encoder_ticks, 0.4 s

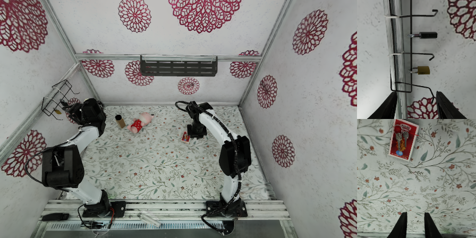R joints 23 108 99 -80 -1 23, 332 -159 160, 6 2 -100, 1 -100 -2, 23. L joints 5 95 64 29 -74 90, 384 502 315, 19 98 0, -2 0 -100, 53. Camera -135 -57 878, 65 -1 -76, 0 -100 1
2314,3277,3178,1134,2036,2305,23,2107,3126,2772,2381,1204,3071,53

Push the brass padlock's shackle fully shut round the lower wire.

2314,3277,3178,1134,2036,2305,22,2075,3104,2753,2348,1171,3043,54
